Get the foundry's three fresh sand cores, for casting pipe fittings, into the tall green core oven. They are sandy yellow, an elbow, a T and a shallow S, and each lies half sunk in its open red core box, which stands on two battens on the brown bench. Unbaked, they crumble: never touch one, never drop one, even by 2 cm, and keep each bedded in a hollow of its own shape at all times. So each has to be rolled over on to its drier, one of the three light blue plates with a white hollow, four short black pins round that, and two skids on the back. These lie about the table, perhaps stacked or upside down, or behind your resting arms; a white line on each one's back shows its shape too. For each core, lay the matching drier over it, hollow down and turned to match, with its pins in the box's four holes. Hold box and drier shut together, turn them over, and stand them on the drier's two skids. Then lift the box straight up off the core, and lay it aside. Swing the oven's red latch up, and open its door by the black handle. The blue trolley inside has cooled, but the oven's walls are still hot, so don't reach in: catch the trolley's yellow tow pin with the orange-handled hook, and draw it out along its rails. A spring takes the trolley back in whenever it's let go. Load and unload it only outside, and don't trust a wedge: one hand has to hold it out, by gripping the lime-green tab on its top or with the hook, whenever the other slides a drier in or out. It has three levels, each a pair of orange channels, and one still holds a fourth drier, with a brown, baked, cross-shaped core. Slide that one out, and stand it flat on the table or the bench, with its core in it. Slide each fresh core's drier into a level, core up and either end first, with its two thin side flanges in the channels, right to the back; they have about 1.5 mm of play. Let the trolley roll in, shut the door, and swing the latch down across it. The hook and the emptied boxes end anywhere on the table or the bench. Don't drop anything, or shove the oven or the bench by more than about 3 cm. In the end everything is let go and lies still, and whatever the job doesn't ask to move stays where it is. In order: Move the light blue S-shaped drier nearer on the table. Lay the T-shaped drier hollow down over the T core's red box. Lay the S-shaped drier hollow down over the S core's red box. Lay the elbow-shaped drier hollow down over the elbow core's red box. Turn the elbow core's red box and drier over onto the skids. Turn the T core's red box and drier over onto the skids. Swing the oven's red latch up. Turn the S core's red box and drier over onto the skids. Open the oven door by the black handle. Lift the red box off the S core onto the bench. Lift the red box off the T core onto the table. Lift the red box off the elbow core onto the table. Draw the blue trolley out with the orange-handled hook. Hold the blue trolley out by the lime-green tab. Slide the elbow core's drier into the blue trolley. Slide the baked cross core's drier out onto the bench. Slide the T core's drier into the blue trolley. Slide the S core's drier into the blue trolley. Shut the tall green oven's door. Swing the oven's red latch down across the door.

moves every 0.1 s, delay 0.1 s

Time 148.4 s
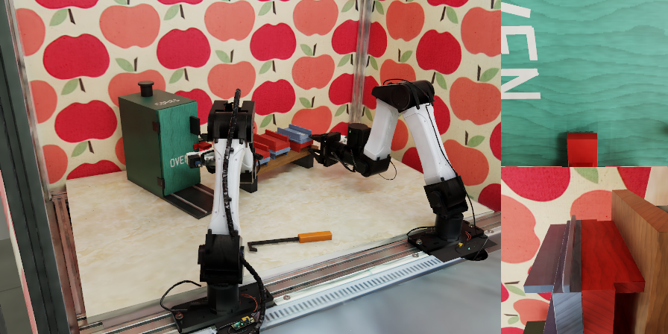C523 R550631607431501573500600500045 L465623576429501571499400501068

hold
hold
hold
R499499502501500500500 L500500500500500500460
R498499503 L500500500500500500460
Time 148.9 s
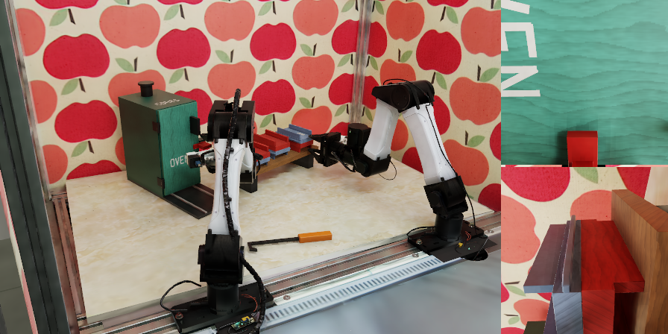C523 R550631607431501573500600499045 L465623576430501571499400501059

R497500504 L500500500500500500460
R496503504 L500500500500500500476
R496506504 L500500500500500500486
R495506505
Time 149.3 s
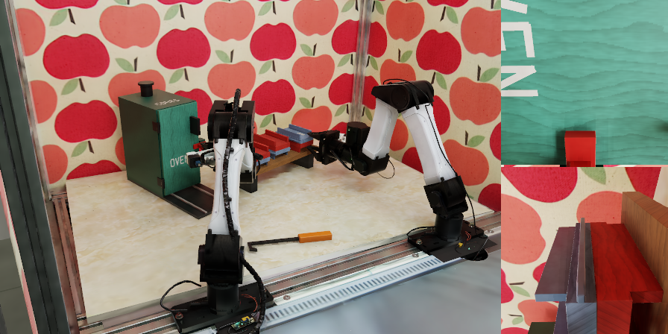C523 R549630608431499573499600501045 L465623576430501571499400501010

R494506506
R493506507
R493504507 L500496499498500502490
R492503507500500499500 L500492499496500505490
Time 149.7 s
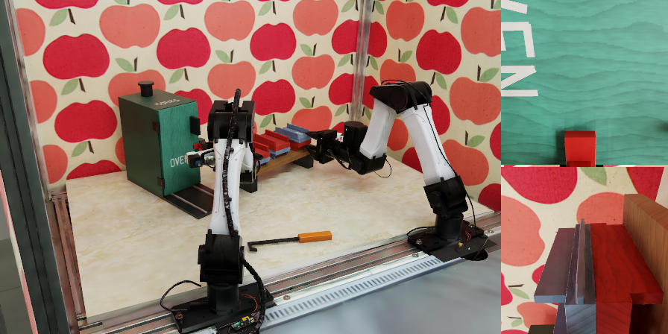C523 R547630610431499573499600501046 L465623576430501571499400501010

R495503505 L500492499492500509491
R497503502 L500491499488499513490
R499503500 L501491499484499516490
R499503500 L501491499481499519491
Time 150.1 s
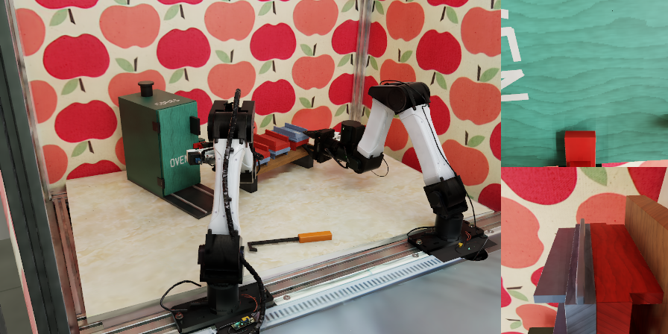C523 R545630612431499573499600501046 L465623576430501571507401508010

R500503500 L501491500480500521491
R500503500 L502491500478500522491
R500503500 L502491500478499522491
R500503500 L502492500477499522491
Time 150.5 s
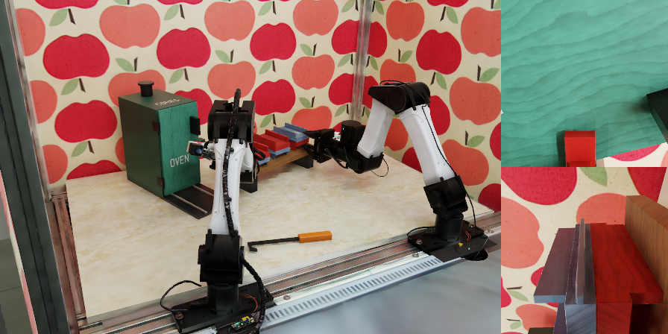C523 R545630612431499573499600501046 L466622576430500571525406524010

R500503500 L503492500477499522491
L503492500477500522491
L504492500477499522491
L504493499476499522491
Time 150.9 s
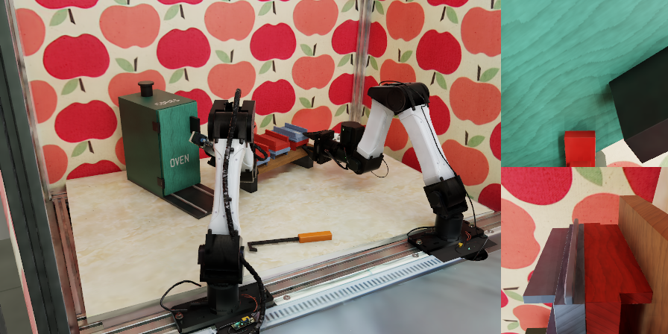C523 R545631612431500573500600500046 L466622577430500571542419541010

L503494500476499522491
L503496500475499523491
L503498500475499523491
L503500500475499523491
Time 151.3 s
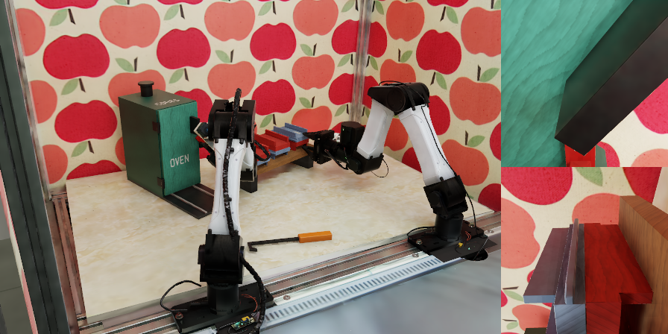C523 R545631612431500573500600501046 L466621577430499571555437554010

L503501500475499522491
L503502500475499522491
L503502500475499522491
L503502500475499522491
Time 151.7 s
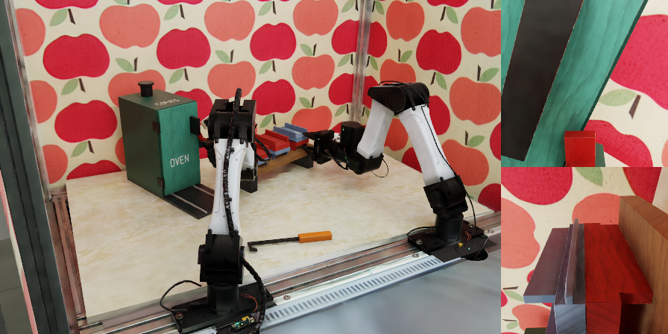C523 R545631612431500573500600501046 L467621577430499571567465566010

L503503500475499522491
L503503500475499523491
L503503500475499523491
L503503500475499522491
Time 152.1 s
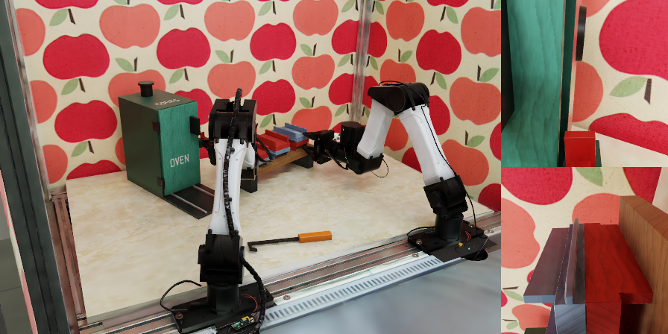C523 R545631612431500573500600501046 L467621578430500571571490570010

L503503500477499521491
L502503500479499519491
L502503500482500516491
L502503500485500513491
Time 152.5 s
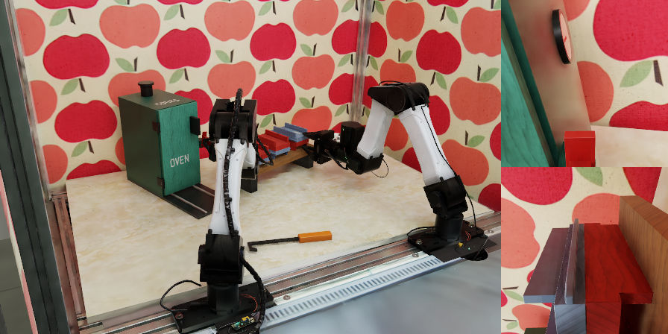C523 R545631612431500573500600501046 L468621578430500571570520569010

L502503499490500509491
L502503499493500506491
L501503498495500504491
L501503498497500502491
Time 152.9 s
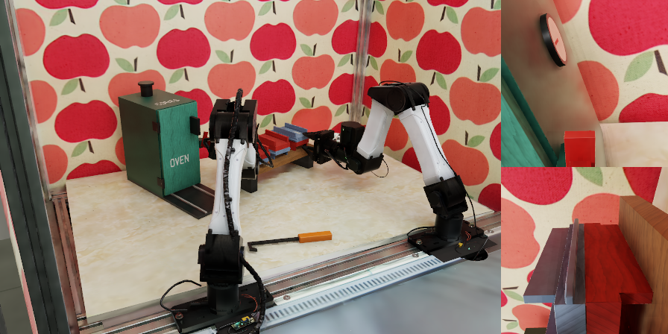C523 R545631612431500573500600501046 L468621578430500572568531566010

L501503498
L501503498
L501503498
L501503498
R499501501 L501503498
R498503501 L501503498
R498504502 L501503498
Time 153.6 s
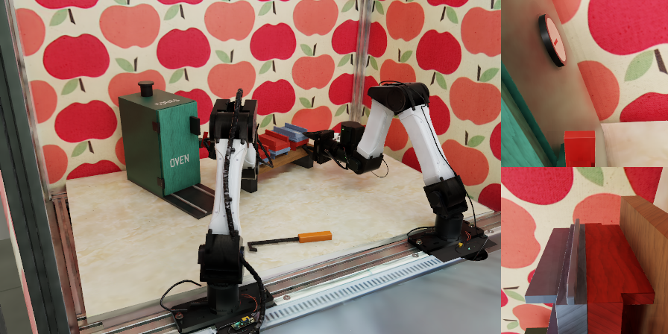C523 R545631612431499573500600501046 L468621579430500572568532566010

R498506501 L501503498
R497506501498500499500 L501503498
R497504502 L501503498
R496502504 L501503498
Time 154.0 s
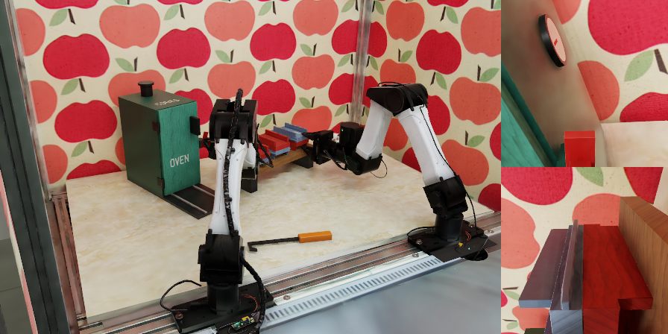C523 R544631612431499572500600502046 L468621579430500572568532566010

R495503505 L501503498
R496506504496500498500 L501503498
R495503505497500499500 L501503498
R494499506 L501503498
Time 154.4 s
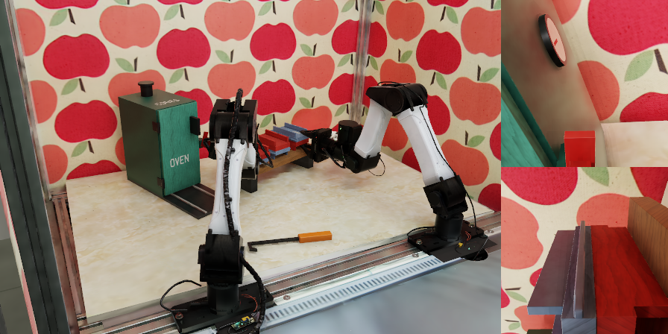C523 R543630614431498572499600502046 L468621579430500572568532566010

R495499505 L501503498
R496500503 L501503498
R498501501 L501503498
L501503498
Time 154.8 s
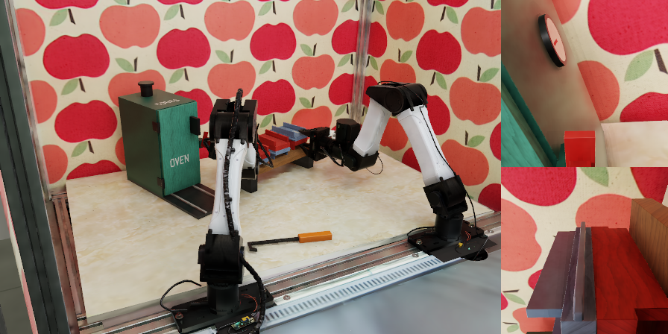C523 R542630615431499572500600501046 L468621579430500572568533566010

L501503498
L501503498
L501503498
L501503498
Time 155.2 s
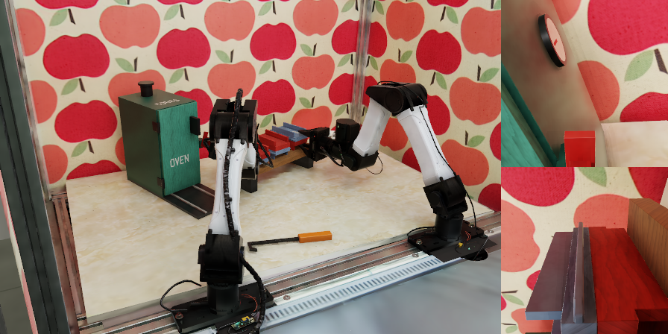C523 R542630615431500572500600501046 L468621579430500572568533566010

L501503498
L501503498
R498500502 L501503498
R496501504 L501503498
R496501505 L501503498
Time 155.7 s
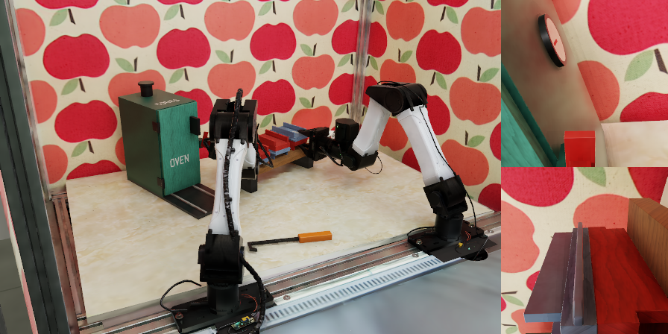C523 R542630615431500572500600500046 L468621579430500572568533566010

R497501503 L501503498
R499503502 L501503498
R500505501 L501503498
R500504501 L501503498
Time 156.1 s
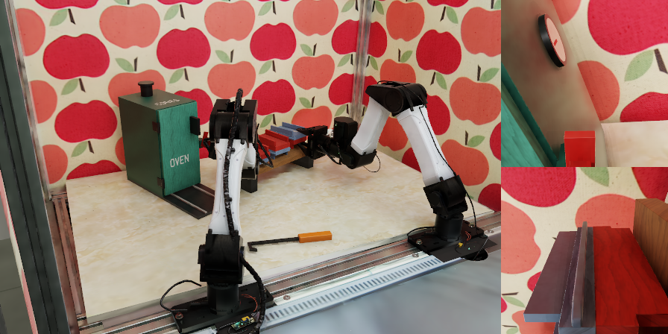C523 R541629616431500572500600500046 L468621579430500572568533566010

R500504501 L501503498
R500502501 L501503498
L501503498
L501503498
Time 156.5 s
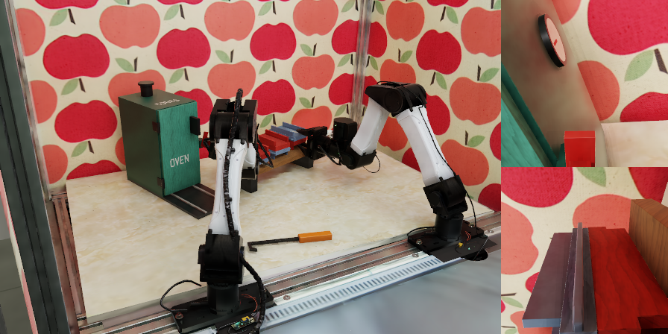C523 R540630616431500572500600500046 L468621579430500572568533566010

L501503498
L501503498
R501502500502500501469 L502503499499500501514
R501502500503500502469 L503502499499500501510
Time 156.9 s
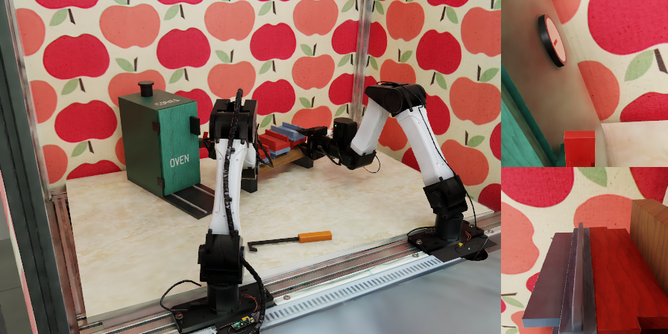C523 R540630617431500572500600500046 L468621579430500572568533566010

R501500499503500502484 L504493496501500501526
R501499499502500501485 L503485494505500500517
R500498500501500500485 L504484491505500499512
R500499500501500500485 L506482490506499499500
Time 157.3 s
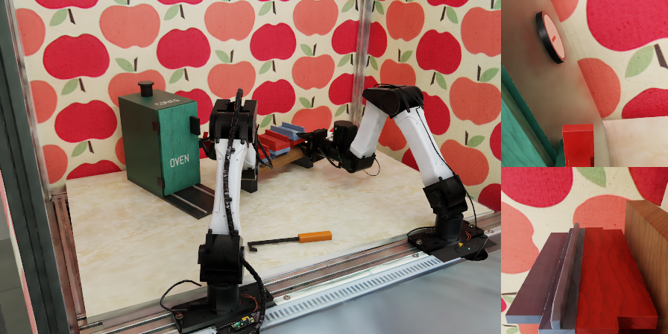C523 R540631617431498572499600501031 L468622578430500572567535565037

R501490500 L513480483507499499500
R501480500 L519476477509498498500
R501477499 L525475471508499499500
R501474499 L528473469508499499500
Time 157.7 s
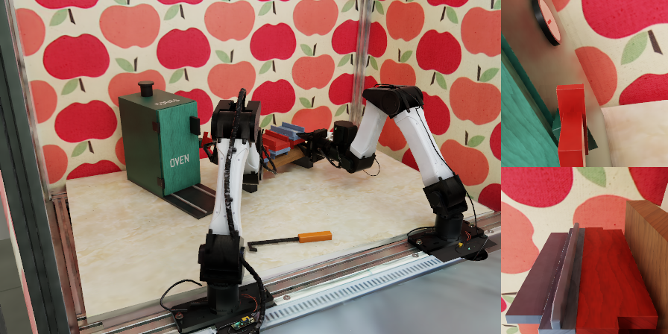C523 R540631617431498572499600501031 L472624574431502572567537564039

R501469499 L519472473505499502505
R501465499 L510472480502499505505
R501460498506500499490 L498471486497499510508
R501456498509500498490 L492472488494500514506
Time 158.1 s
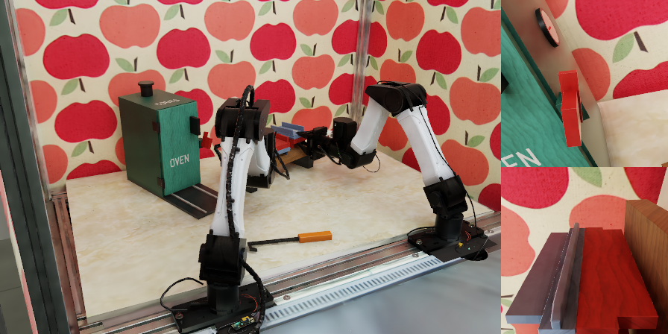C523 R540630617431503572501600498031 L480622567433501574567542561044

R501454498516500493490 L491472487490500516510
R501453498522500489490 L491472487489501518507
R501457498531501481490 L492471488487501519510
R501460498537501474490 L494473489486502520506
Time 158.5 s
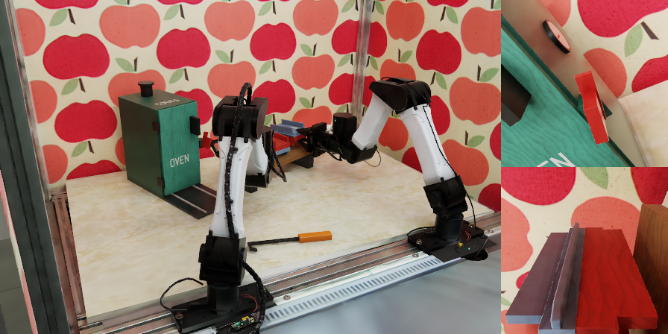C523 R540628617431505572511599504031 L478619564433500574559561553056

R501462498546501465490 L494476489485502520509
R501461498553501458490 L494480489484501520507
R501460498559501452490 L494482489483501521510
R501462498563502447490 L494482489483501521507
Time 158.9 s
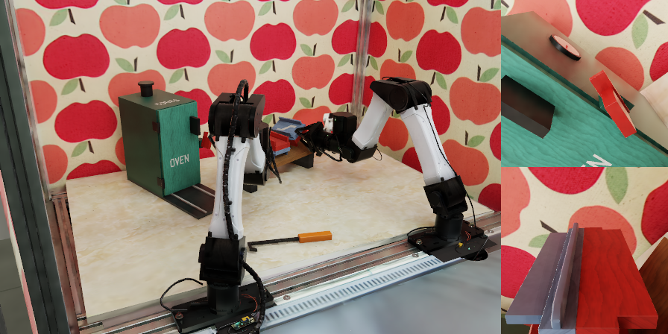C523 R540627616431505573545582536030 L477616561435499576545580539068

R501463498566502444490 L494481489483501521509
R501463498567502443490 L494480489483501520507
R501462498568501443490 L494479489484501520510
R500462498568501443490 L494479488484501520507
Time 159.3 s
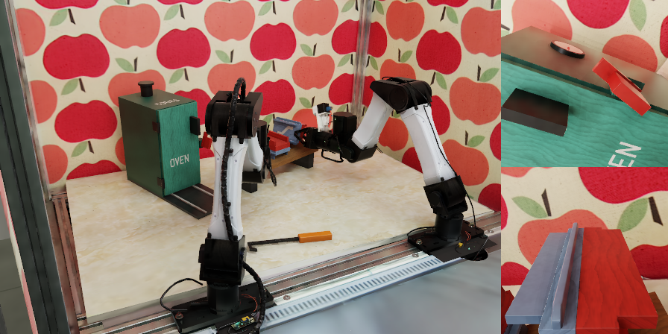C523 R540627616432505573573517566030 L476613558436501577527594521080

R500462498568501443490 L494481489485501519508
R501462498568501443490 L495481489486501517505
R500462498563501447490 L494482493490501514505
R501462498558501452490 L492482496492501511500
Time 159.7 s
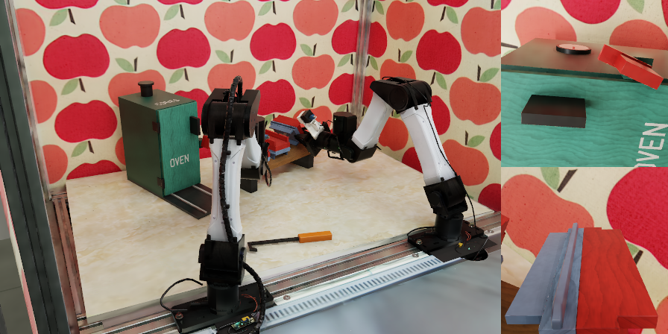C523 R540627616432505574557440556030 L475610555438502578508600504090

R501462498550501461490 L489485501496501507500
R500461498545500467490 L488486505500500504500
R502461496538499475490 L488484507503500501500
R503462493534498481490 L490482508505500500500
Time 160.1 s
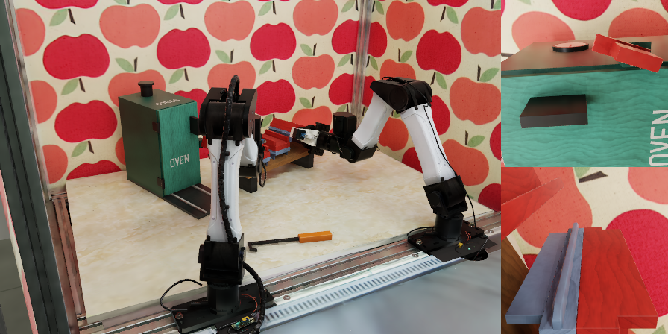C523 R540628616433505574520405526030 L472610556438503578499600495091

R505472493526498487490 L493483507506500499500
R506483492520498490490 L496486505505500499500
R507484490516498495490 L498489504505500498500
R508483489513498498490 L498489504505500498500
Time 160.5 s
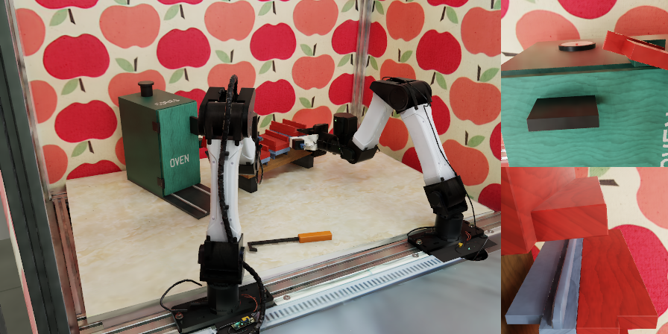C523 R541629615432505574502400509030 L471608557438502578498600495091

R510484488511498501490 L498489504505500498500
R512485487509499502490 L498489504505500498500
R512486488508499503490 L498491503504500498500
R512486489507499504490 L498495501503499498500
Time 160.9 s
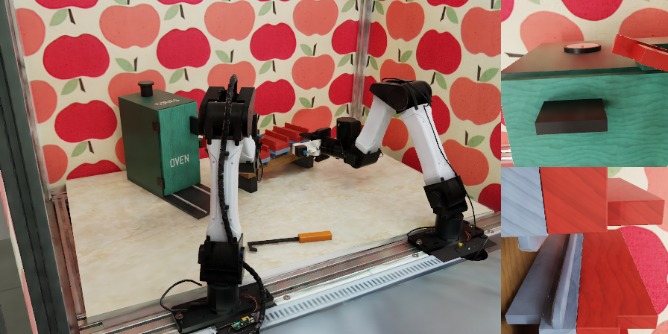C523 R543631612432506574497400505030 L471607558438501579499600497091

R509485492506499504490 L498497500
R507488495505499504490
R504490497505499503490
R504490497505499503490
